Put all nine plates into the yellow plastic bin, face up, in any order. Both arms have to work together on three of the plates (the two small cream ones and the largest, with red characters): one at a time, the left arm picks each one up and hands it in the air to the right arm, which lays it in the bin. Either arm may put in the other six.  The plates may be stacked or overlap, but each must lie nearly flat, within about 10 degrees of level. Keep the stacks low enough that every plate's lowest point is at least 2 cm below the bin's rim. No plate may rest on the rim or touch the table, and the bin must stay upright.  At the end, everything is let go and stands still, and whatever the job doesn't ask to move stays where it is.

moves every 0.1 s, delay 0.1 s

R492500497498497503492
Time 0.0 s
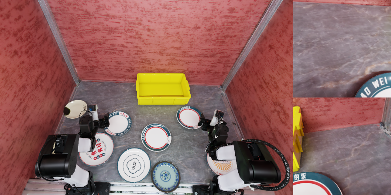C550 R598688378518520596598504481091 L434696382505536593599490498092

R484499494495493505492
R469497487491488510479
R457497483488483515483
R447503478482480519473
R443510475477479522481
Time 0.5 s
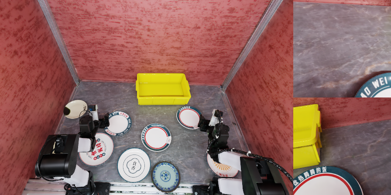C550 R590684375505525597599511492063 L434696382505536593599490498092

R441513473473480524472
R441514470471481525481
R443514469469483525487
R445513467468484526500
R449512468468486526500
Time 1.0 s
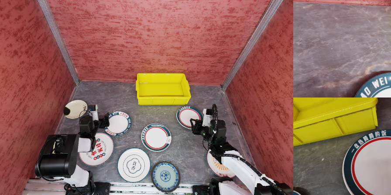C550 R568684366471546584592538511029 L434696382505536593599490498092

R451510469468487525500
R459510474470490523500
R465512478471492521500
R475515484477494516500
R481516488483496512500
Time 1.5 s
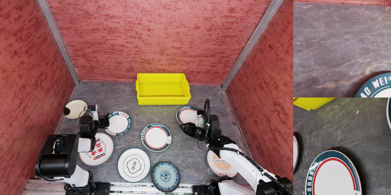C550 R553688358447561559577564503029 L434696382505536593599490498092

R484519493491497508500
R486521496496498505500
R490516498499498503500
R494507500
R496497503503499503500
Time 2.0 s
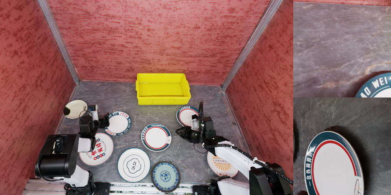C550 R549697355441565549572569495029 L434696382505536593599490498092

R496496503503499502500
R496498501
R497500499
R498501498
R499501498
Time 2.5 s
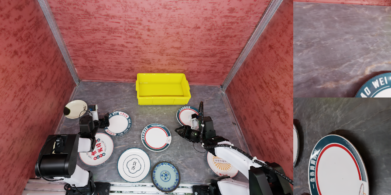C550 R548696356440562550571570498029 L434696382505536593599490498092

hold
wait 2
R499512500 L496498490496501496492
R497524500 L491497479493502492492
R495538500 L484493460487503485478
R494541502 L482493445481505479482
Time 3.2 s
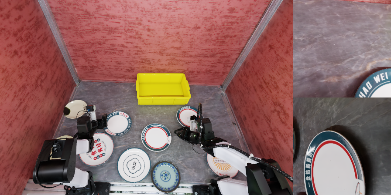C550 R547702354440564548571570497029 L431695379506539592599487499081

R493531507504502501500 L484498431474506473472
R493520512507502501500 L489506423469507469480
R492509515508503502500 L496507419466507465471
R492506514508503501500 L501504416467506464481
R491509508504503500500 L507501414468505462489
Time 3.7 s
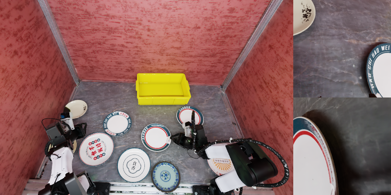C550 R543715354438563547570571498028 L414689355513557581591461513035

R491511504501503499500 L509496412469504461500
R491511502499503498500 L512494415472503461500
R491512500497504497500 L515490418474503462500
R491512500496504496500 L521491435480505466500
R491512500496504496500 L525493452483507472500
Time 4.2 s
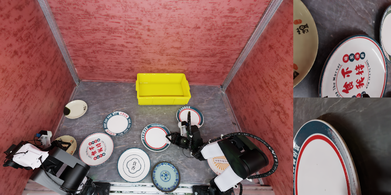C550 R536715355436558550568573503028 L405691326532573560566437541030

R497512500496504496491 L526499470488507478500
R502513499495504496491 L521504481490506483500
R505511500496503496476 L518512491494504489500
R505509500496503497480 L517519497497502492500
R505506501498502497493 L515515499498502494500
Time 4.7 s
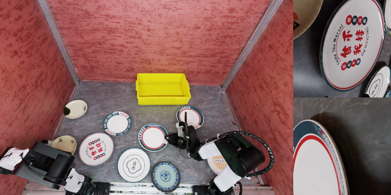C550 R534715355436559550568573501008 L410695317550573548555431547030

R508510499497502495493 L510507500499501495500
R508502498497502495494 L505500500499500497500
R508492498497502495494 L506497499499499496500
R508472498497502495494 L508496499499500495500
R507456499497502495494 L509496499499500495500
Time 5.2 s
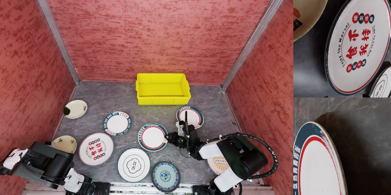C550 R534713355436559550568573500006 L411698317550573547556431547030

R506449502499502496495 L509496499499500495500
R503448505 L508496499499500495500
R504455515500502499495 L507496499500500496500
R506459524499503500495 L505497499500500497500
R508455543501504501495 L503499500
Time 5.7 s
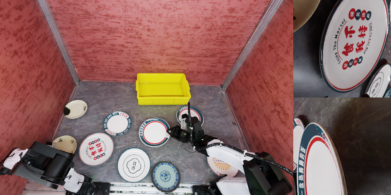C550 R535696357440562550571571497006 L412698317553571546553430548030

R509449559503505503495
R509449571504505505495
R508450574504504506495
R507454575504503506495
R506456577505502506495
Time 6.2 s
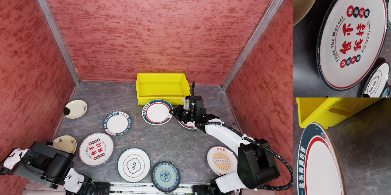C550 R538681382444561556568572490006 L413697316554571546552429548030

R505463579506501506495
R505469581506501505495
R505479582505501503495
R504486582505500501495
R504494575505500499495
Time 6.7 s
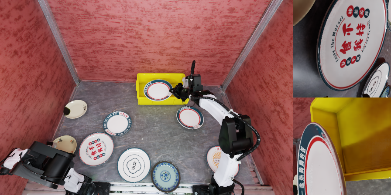C550 R540674416445557560565575488006 L413697316554571546552429548030

R505500568505500498495
R505505550503499498495
R505508538503499497495
R505512522503500498495
R505514515504500499495
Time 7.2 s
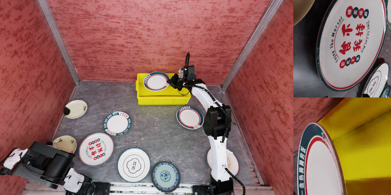C550 R539681438446559560567573489006 L413697317554571546552429547030

R505505511505500500495
R505497511506500501495
R505491511507500501495
R505488511507500501495
R505488511507500501495
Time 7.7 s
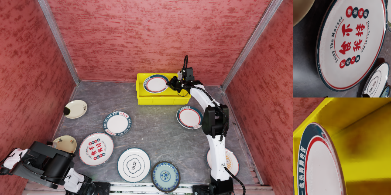C550 R539686439447561559568572487006 L413697317554571546552429547030

R505488510507500501495
R505489509506500501495
R504491507505500501495
R502494504
R499496502
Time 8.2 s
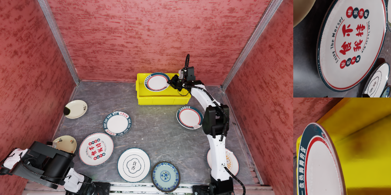C550 R540684441447557562568573491006 L413697317554571546553429547030

R497498500
R497499499
R497499499
R497499499
R498499499
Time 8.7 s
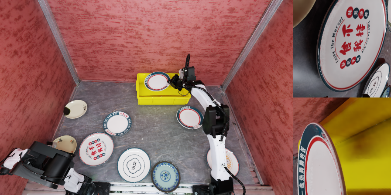C550 R540683442446556563567573492006 L413697317554571546553429547030

R498499499
R498499500
hold
R496511505501496499495 L500512501
R495523509503491497495 L500525502
R493540511503486496495 L500537503
R492552510503483496495 L497543505
R495551506501485497495 L495538507501499504500
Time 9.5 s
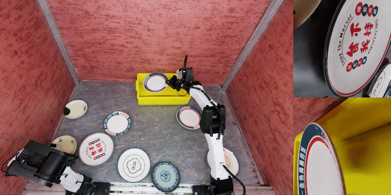C550 R538690445442555560569572500006 L415705317557569545550428547030

R498544502500487497495 L495533508501498505500
R501528499499491498495 L496524510501498505500
R502515499499493499495 L498520510500498504500
R501503497499495498514 L501514512500497502500
R500498496499497497512 L504511512500497502500
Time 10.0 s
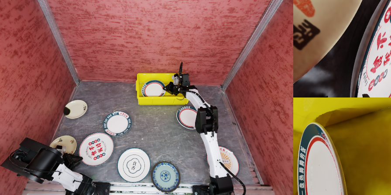C550 R535705447436557552570570510006 L417715319556569546552428546029

R503499493500500492517 L505511511499498503500
R505504491500502487508 L505511510498499505500
R509506490500504483508 L503511509497500506500
R512495491503505480500 L503511509496500507500
R511483492505504482500 L499511505496499506491
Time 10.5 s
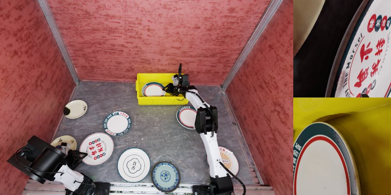C550 R537709446441562553577563511026 L422715325557566549548425544029

R512477493505504485500 L496511501496499506491
R513474495504503490500 L493510498496499505476
R515476496502503493500 L493508498496499505480
R517476495500502495500 L494505498497499503492
R518476494498502495500 L493505497497500504492
